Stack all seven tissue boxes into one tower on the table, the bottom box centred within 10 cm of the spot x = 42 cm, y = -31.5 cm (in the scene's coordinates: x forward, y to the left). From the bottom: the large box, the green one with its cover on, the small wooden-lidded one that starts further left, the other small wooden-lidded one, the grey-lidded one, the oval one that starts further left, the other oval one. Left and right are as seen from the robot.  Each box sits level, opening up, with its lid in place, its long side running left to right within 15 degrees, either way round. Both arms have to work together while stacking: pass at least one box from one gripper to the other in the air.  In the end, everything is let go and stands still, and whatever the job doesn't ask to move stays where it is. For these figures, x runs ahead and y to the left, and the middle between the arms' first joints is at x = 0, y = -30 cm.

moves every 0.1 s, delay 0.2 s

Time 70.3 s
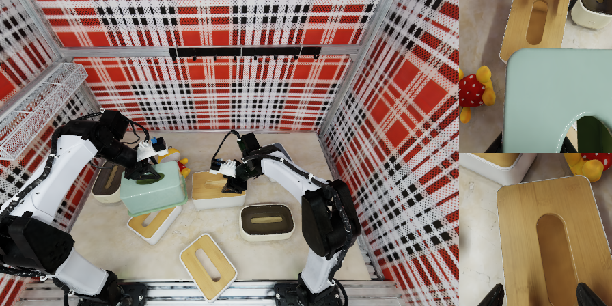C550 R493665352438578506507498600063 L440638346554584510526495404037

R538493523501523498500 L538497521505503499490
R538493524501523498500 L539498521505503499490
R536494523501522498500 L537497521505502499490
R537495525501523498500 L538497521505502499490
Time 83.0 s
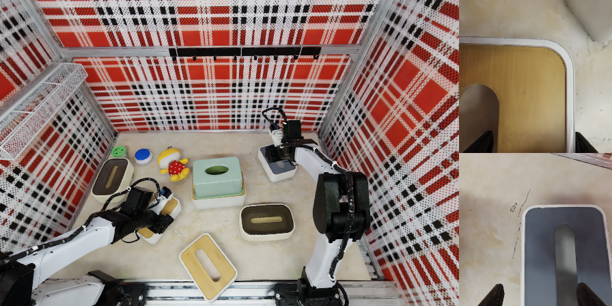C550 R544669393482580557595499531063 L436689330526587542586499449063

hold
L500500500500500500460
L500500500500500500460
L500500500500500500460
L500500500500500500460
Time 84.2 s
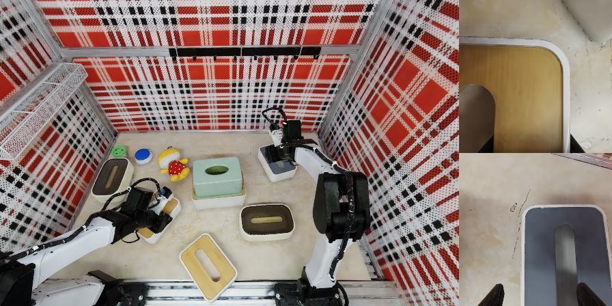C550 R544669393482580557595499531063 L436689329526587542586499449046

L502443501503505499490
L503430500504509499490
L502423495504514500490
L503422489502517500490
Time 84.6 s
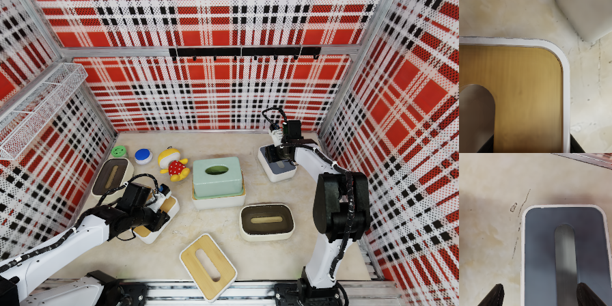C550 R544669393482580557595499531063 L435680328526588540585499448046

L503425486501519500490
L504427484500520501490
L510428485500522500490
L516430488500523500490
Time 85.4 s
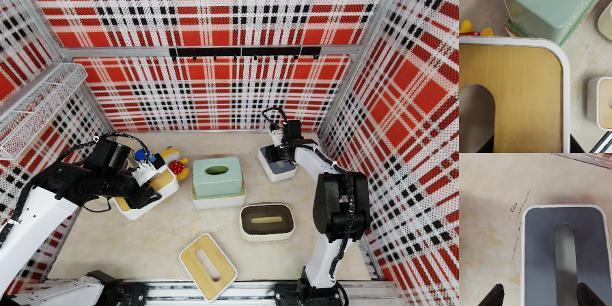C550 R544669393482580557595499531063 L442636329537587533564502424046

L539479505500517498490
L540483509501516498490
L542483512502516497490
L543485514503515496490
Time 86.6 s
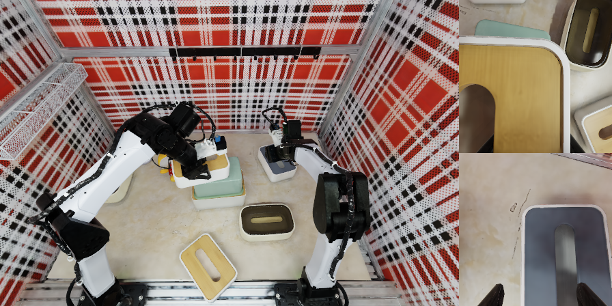C550 R544669393482580557595499531063 L482633345544589512526500404046

L516496500501511495490
L516497501501511495490
L516498501501510495490
L515496501501509495490
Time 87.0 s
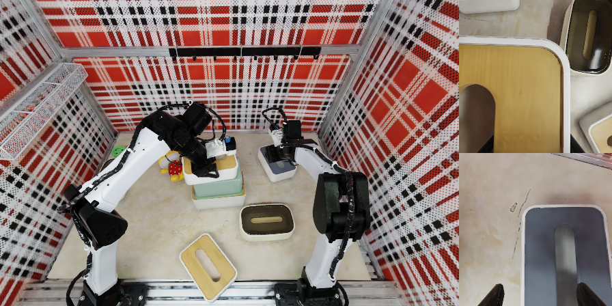C550 R544669393482580557595499531063 L487637348545589507518499402046

L512492498502508495490
L509491496502506494490
L507494495501505495490
L506497496501505495490
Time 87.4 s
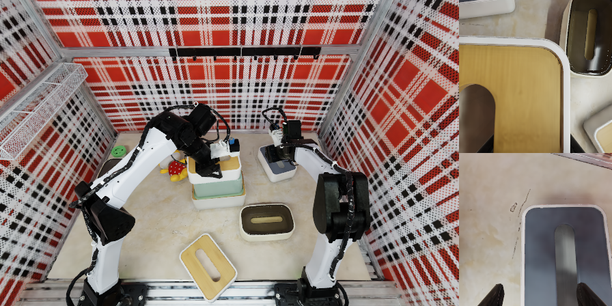C550 R544669393482580557595499531063 L490639349545589505514499401046

L503498495501504496490
L501500494501504498490
L499499494500503499490
L499499495
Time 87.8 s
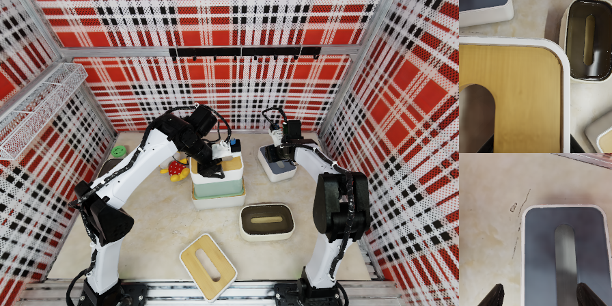C550 R544669393482580557595499531063 L492640350549587505513499401046

L499499495
L499499495
L499499495
L499499495
L499499495
L499499495
L499499496
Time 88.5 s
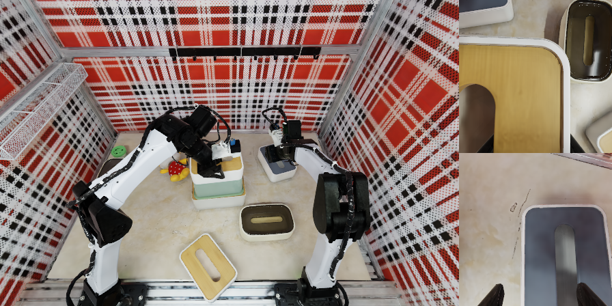C550 R544669393482580557595499531063 L492640349549587505512499401046

L499499496
L499499497
L499499498
L499499498
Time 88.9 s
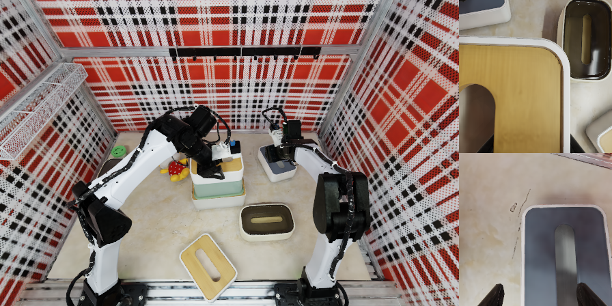C550 R544669393482580557595499531063 L492640349549587504510500400046

L499499498
L499499498
L499499498
L499499499
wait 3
L499499499500499500518
L499499499500500500518
L500499500500500500517
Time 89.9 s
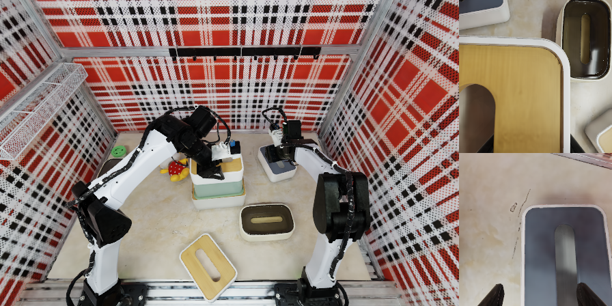C550 R544669393482580557595499531063 L492640348549587504509499400047

L502496503
L500489504503500498500
L498482504503500498500
L494473503503500498500
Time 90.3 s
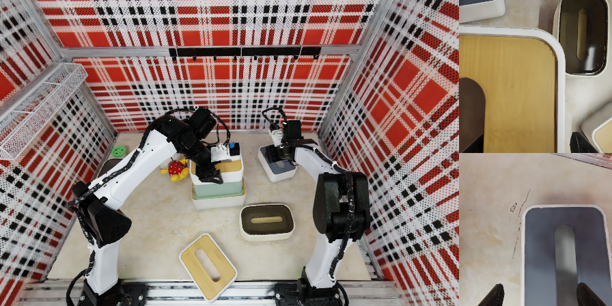C550 R544669393482580557595499531063 L491641347548588502510497401063

L491468502
L488474493501505499500
L485484486498509500500
L484497474497513500500
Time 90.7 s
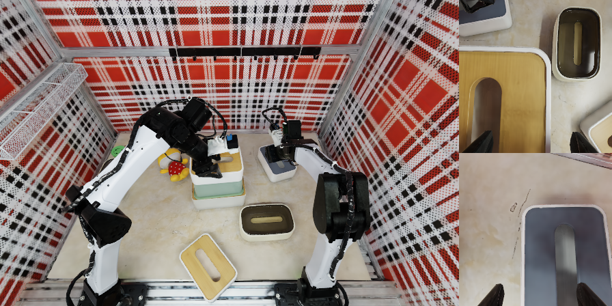C550 R544669393482580557595499531063 L490629346552585507509502400063

L485497465498516499500
L487495464500516497500
L490493464504517493500
L493500462504518493500
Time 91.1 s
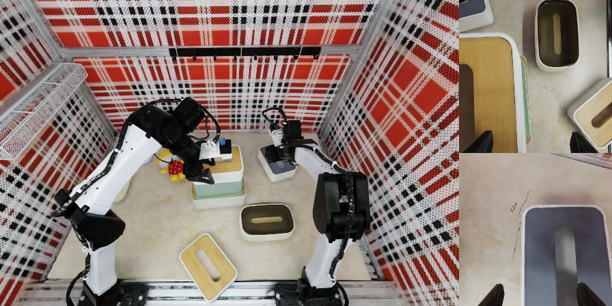C550 R544669393482580557595499531063 L484627336551586496497497400063

L496507465504517493500
L500513471504518492500
L501520473504518492500
L500525473503519492500
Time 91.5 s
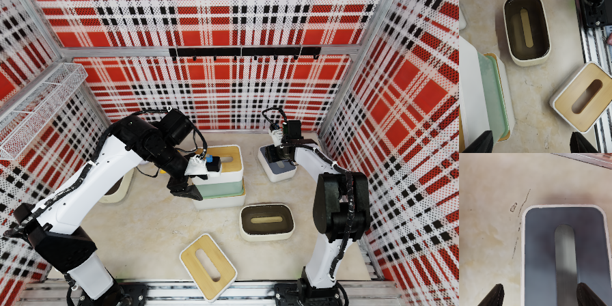C550 R544669393482580557595499531063 L479628324552584489484497401063

L503517483504514493500
L504516484504514492500
L503520482504515492500
L500528476502517493500
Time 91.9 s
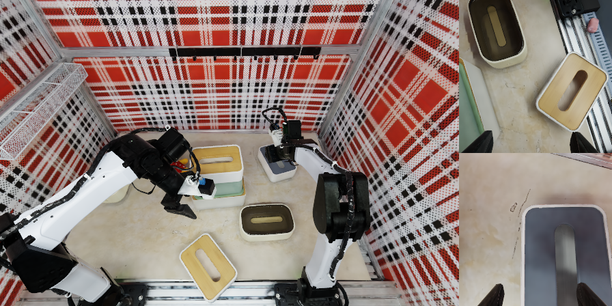C550 R544669393482580557595499531063 L476636315553583481470497405063

L501522481502514494500
L502521481502514493500
L500522479502515492500
L497527472501517493500
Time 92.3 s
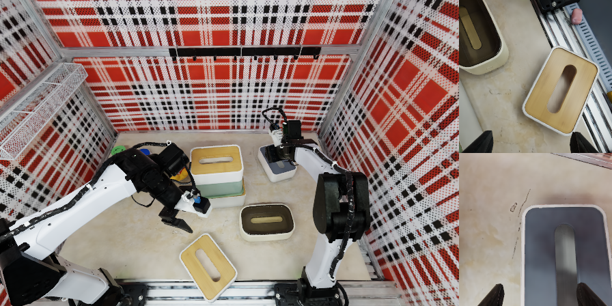C550 R544669393482580557595499531063 L474645306553581473458498409063

L499520479501514494500
L500520478500514493500
L499522476500515493500
L497526470498516494500
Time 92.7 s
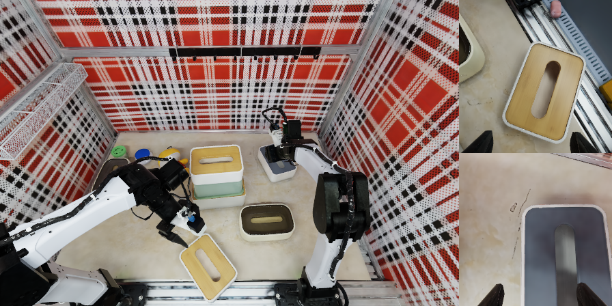C550 R544669393482580557595499531063 L472652299551579466447498415063

L498520475499514494500
L501517480499512494500
L502515484499511494500
L503514485499510495500
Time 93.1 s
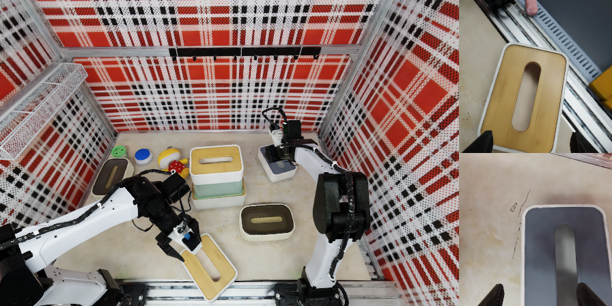C550 R544669393482580557595499531063 L470660290548577458436498423063

L503513487499509496500
L502511489498508497500
L502510491498507497500
L502510491497506498500
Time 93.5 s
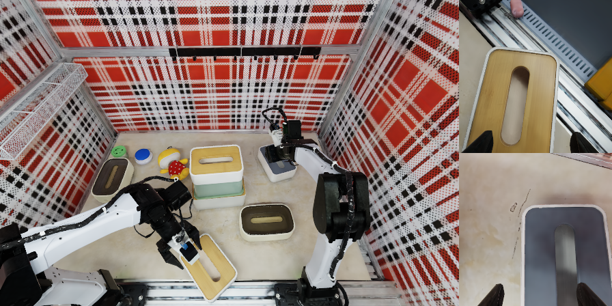C550 R544669393482580557595499531063 L470664286546576454430500429063

L501512491497506498500
L501512491497505499500
L501512491497505499500
L502510493497504499500
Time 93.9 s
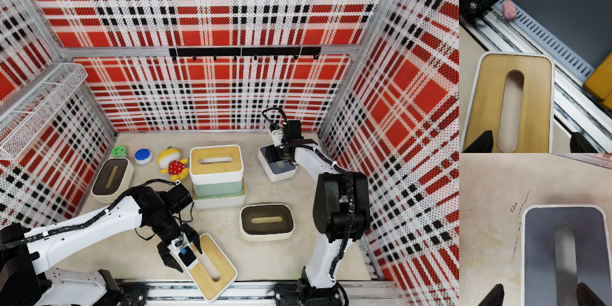C550 R544669393482580557595499531063 L470665285546575452427501432063

L502508495497503500500
L501506497497502500500
L501506497497502500500
L501506497497502500500
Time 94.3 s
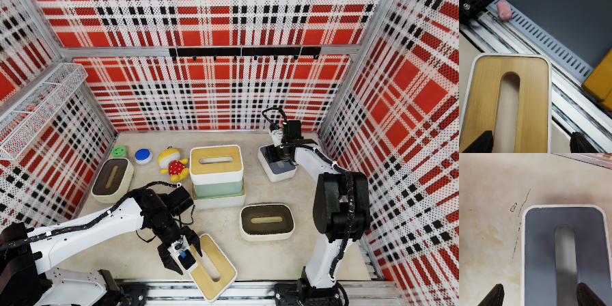C550 R544669393482580557595499531063 L470666283545575451425501434063

L501505497496502500500
L500505497497501500500
L500502498
hold
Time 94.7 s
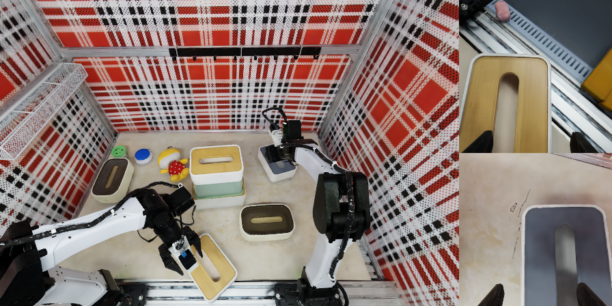C550 R544669393482580557595499531063 L470667283544574449425500434063

hold
hold
L502508499
L504516497
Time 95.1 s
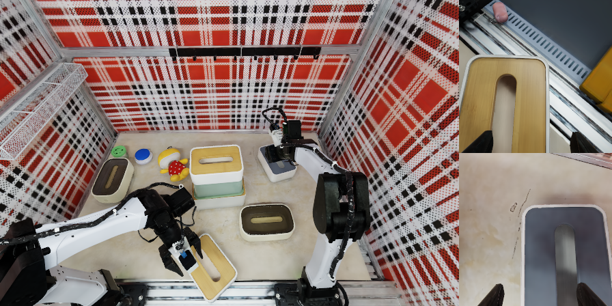C550 R544669393482580557595499531063 L470668283544573448424500435063

L507528493500501500500
L510534492
L512530495
L514524497
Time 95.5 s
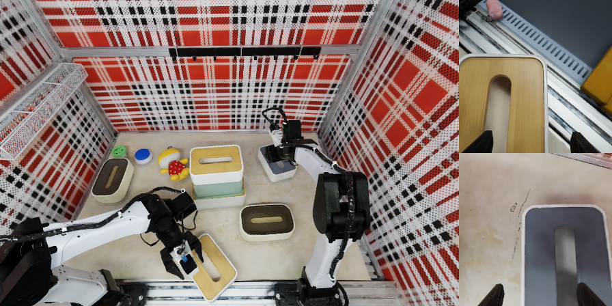C550 R544669393482580557595499531063 L471673280543573447423499437063

L515518499502498498500
L512514498
L510512498
L509511498
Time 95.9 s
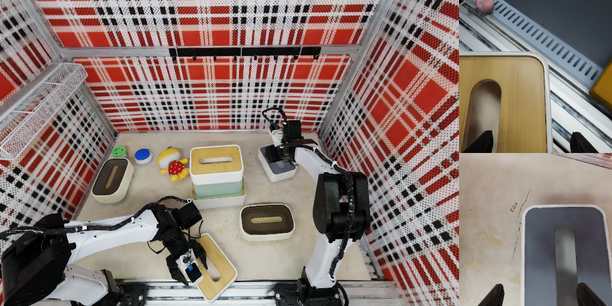C550 R544669393482580557595499531063 L473681278542573446422500438063

L508510498
L507510498
L505507500
L505506500
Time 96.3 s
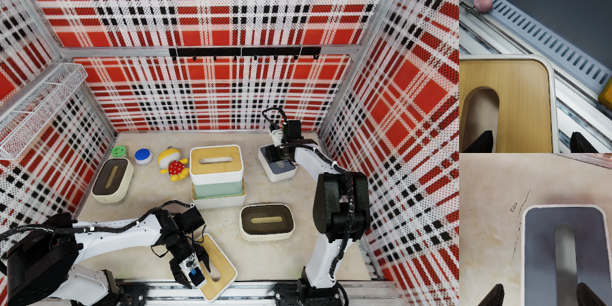C550 R544669393482580557595499531063 L475684276543573447422501438063

L504507499
L504508498
L503507498499498502500
L502504501
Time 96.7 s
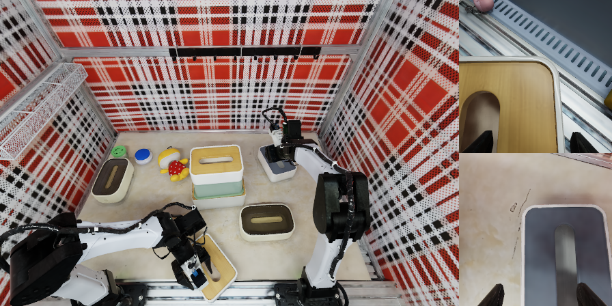C550 R544669393482580557595499531063 L476686275544573447422502438063

L502503501
L501501501
L501501501
hold
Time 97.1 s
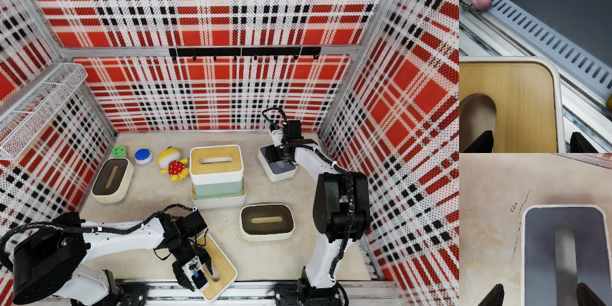C550 R544669393482580557595499531063 L477687275544572447422501438063

hold
hold
hold
R499508502 L500501501501500501460
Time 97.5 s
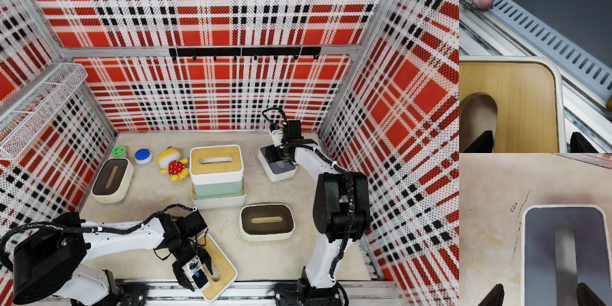C550 R544669393482580557595499531063 L477687275544572447423500436063

R498516504 L500501501501500500460
R497531508 L499501501501500500460
R496543511 L500501501501500500460
R497535510 L499501501501500500460
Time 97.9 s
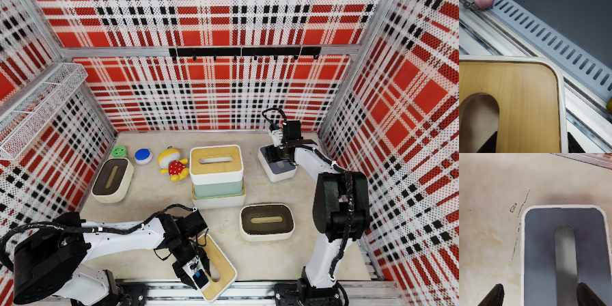C550 R544672393482580557595499531063 L477687275544572447423499436047

R496526512 L499493500
R495516516504500500500 L499485500
R494514518505501500500 L500473501
R494517517503501500500 L501462501
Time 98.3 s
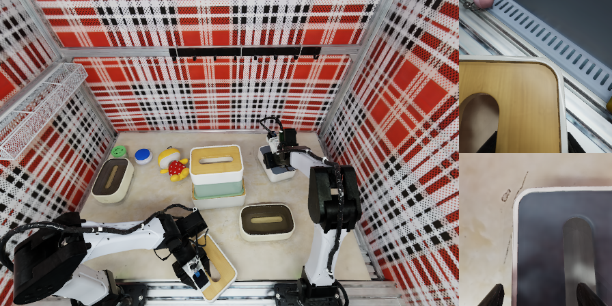C550 R544683395482582554595500531063 L477687275544573447423499436047

R495512514 L505450506502496498490
R496506513503501500500 L508443509502492496490
R496499514504501500500 L507441510501488497490
R497495514505501500500 L505456508500491497490
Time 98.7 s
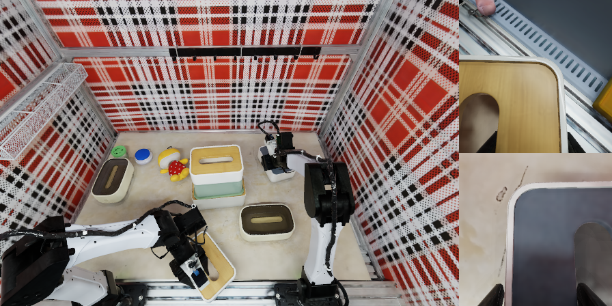C550 R543690397482582554595500532063 L477678276544574449425498434047

R497495512504501500500 L505457510500490498490
R498495510503501500500 L505455514500488498490
R498496509 L507446519501486497490
R498496508 L507453517502489495490
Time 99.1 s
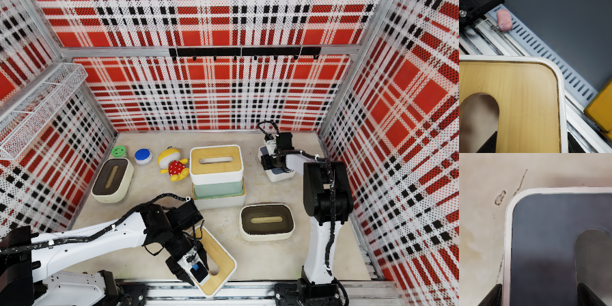C550 R543690398482582555595500532063 L477669276546574451430496429047

R498496507 L506453517502489496490
R498497506 L505454517501488497490
R498498505 L506447521502486497490
R499499503 L506455518503489496490
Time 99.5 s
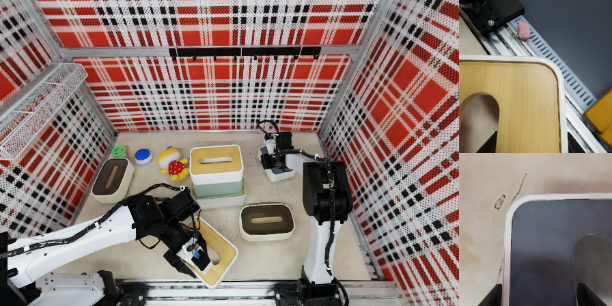C550 R542689399482581556595500531063 L479658280551574456438496421047

L504454517503489496490
L503453517503489496490
L504445521503487496490
L504454518504490495490
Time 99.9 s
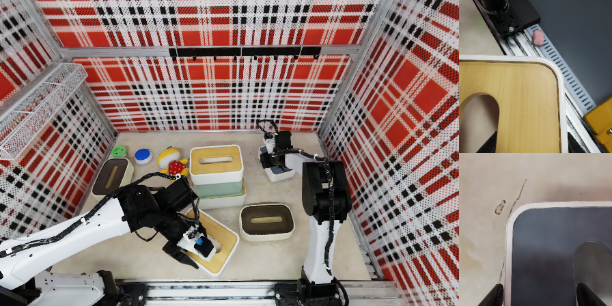C550 R542689400482580557595499531063 L480647285555575462448495415047

L504456517503489496490
L503458518502488498490
L504450522503487498490
L506447529504486496490
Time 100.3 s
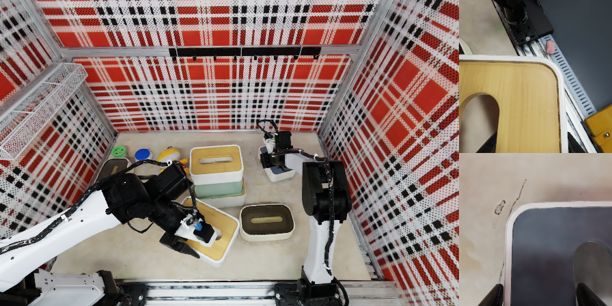C550 R542689400482580557595499531063 L481636289559574468455497411047

L505450531504485497490
L504454532503485497490
L505461537502486498490
L506465541502486497490
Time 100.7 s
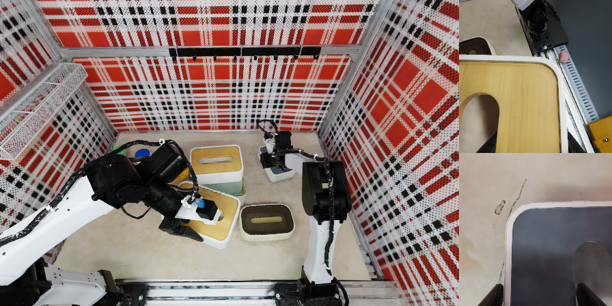C550 R542689400482580557595499531063 L484623296563574477467499406047

L506469545503486497490
L506476546503488497490
L507479547504489496490
L507482548504490496490
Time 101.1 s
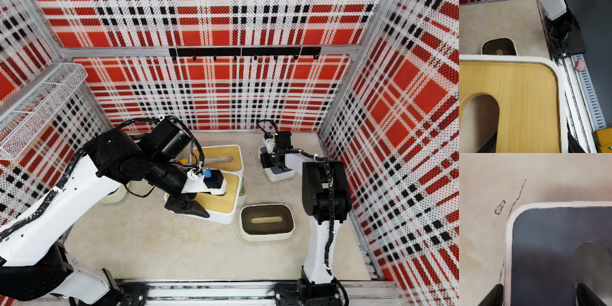C550 R542689400482580557595499531063 L487616308565575485480498402047

L507485549504490496490
L508487549504490495490
L507489549505491495490
L507493548505491495490
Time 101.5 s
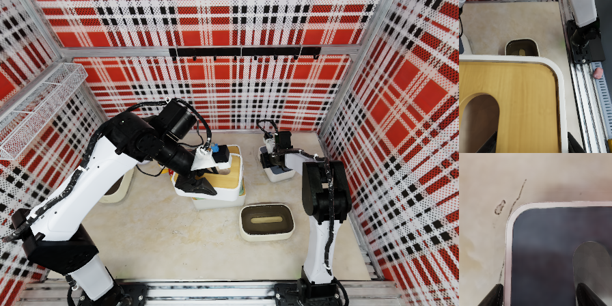C550 R542689400482580557595499531063 L490615324566575491491496400047

L507495548505491495490
L506496544505491496490
L505491534506493495490
L504491529507494495490
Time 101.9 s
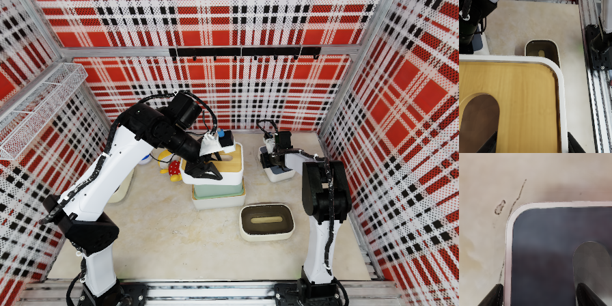C550 R542689400482580557595499531063 L492618336566575495499494400047

L503491524507494495490
L503492526508494495490
L504495526508494496490
L503497525507495496490
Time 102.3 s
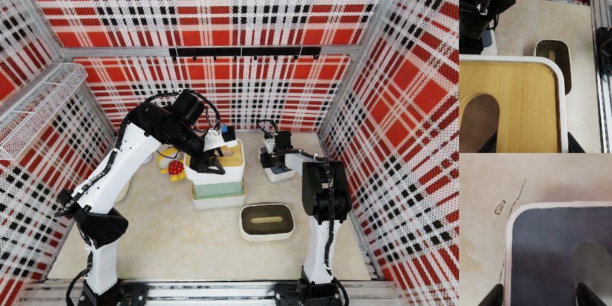C550 R542689400482580557595499531063 L494621341566575497504493400047

L503495522507496496490
L502495519507497496490
L501496517507497496490
L500499514506497496490
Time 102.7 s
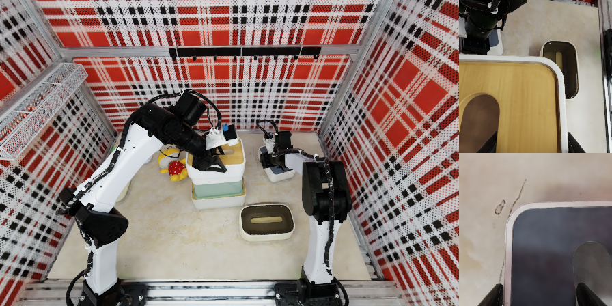C550 R542689400482580557595499531063 L494622344566575500507494400047

L497500510505497497490
L494500507503497499490
L494499507502497499490
L495499507501497500490
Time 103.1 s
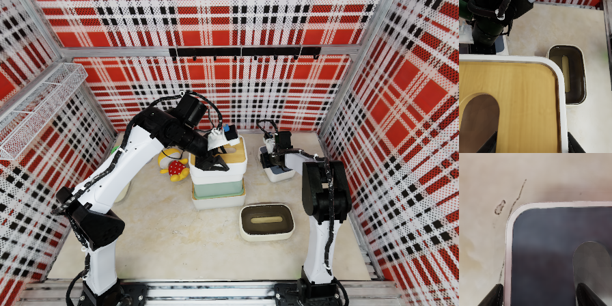C550 R542689400482580557595499531063 L496624346569573503506498400047

L495499507
L495498507
L495498507
L495499507
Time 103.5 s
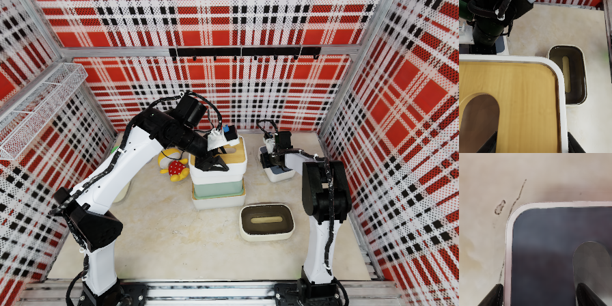C550 R542689400482580557595499531063 L496624346569573503507499400047

L495499507
L495498506
L496499505
L498499503
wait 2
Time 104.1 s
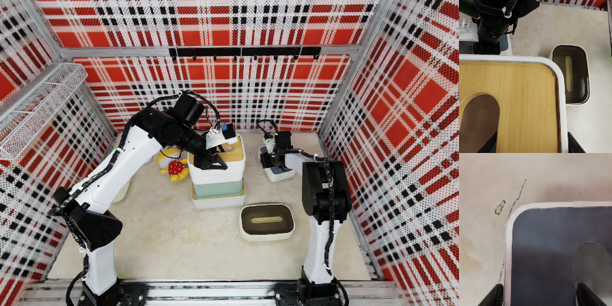C550 R542689400482580557595499531063 L495624348569573505509499400047

hold
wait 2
R500500500500500500460 L500499500501500500518
R500500500500500500460 L500499500501500500518
R500500500500500500460 L500499500501501500516
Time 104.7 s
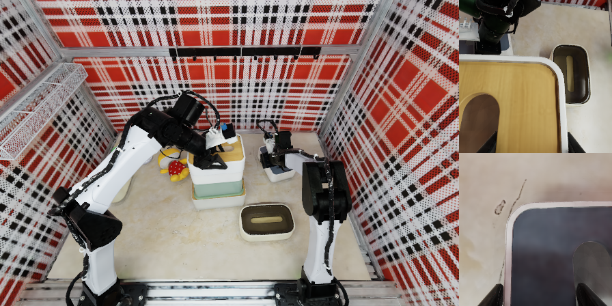C550 R542689400482580557595499531055 L494624348568573505509499400047

R500500500500500500460 L501498498
R500500500500500500460 L502497498
L502497498
L501498498
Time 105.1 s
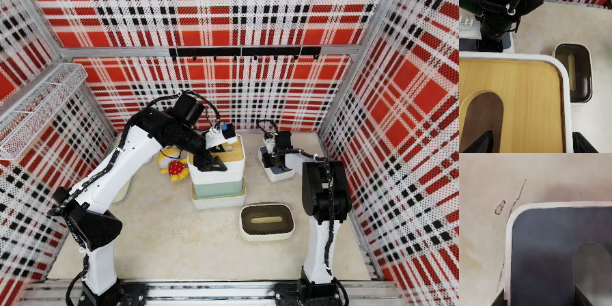C550 R542689400482580557595499531047 L494624348568573506510499401063

L501497498
R500492500 L494491498
R500484500 L487484497
R500472499 L477476496
R500461500 L470474495
R500452490502496501490 L474482493502503499500
R499444480504492501490 L481493492504504499500
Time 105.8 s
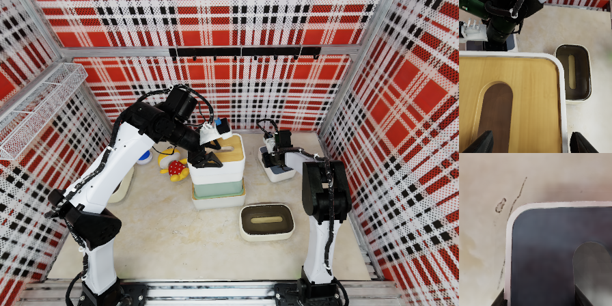C550 R542688399482582554595500531047 L490618349569572509510502401063

R498439472505489501490 L487501492506506500500
R497444464505487501490 L490495492511506497532
R499455459503487501490 L491487495516506495532
R500466454501487500490 L490486495518506494517
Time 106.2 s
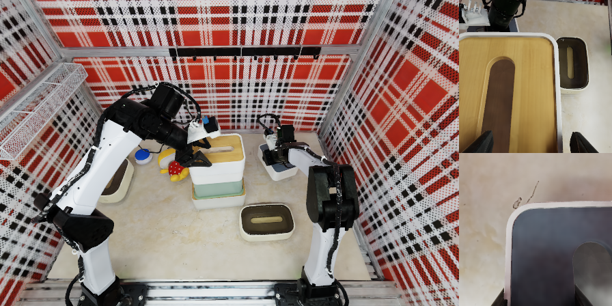C550 R541675393477581554592500538047 L482617347568573508508504400078

R500477466501490500490 L496485499516505494500
R499476465502489500490 L496489499516505494500
R498474463503489500490 L497494498517505494500
R498471455503488500490 L494497495518506494500
